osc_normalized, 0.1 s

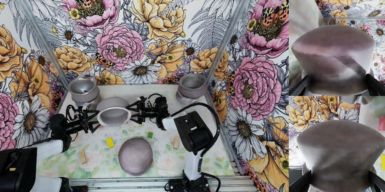R 340 -14 198, 4 100 -2, -1 -2 -100, 93. L 312 148 206, 40 -91 -3, 1 -3 100, 93. Camera -121 -67 862, 66 -4 -75, -6 -100 0

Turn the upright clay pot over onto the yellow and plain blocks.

[-0.030, -0.013, 0.030, 0.027, -0.161, 0.028, -1.00, -0.013, -0.006, 0.010, 0.034, -0.132, -0.037, -0.99]
